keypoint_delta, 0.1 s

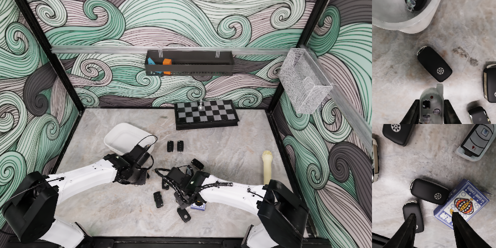R 7 817 308, -10 96 27, 86 -5 50, 44. L -202 822 390, 3 95 32, 100 0 -8, 29. Camera 887, 0 76 65, 100 0 0

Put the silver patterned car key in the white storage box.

R507503459484497486486504500 L480446530467502496525501493
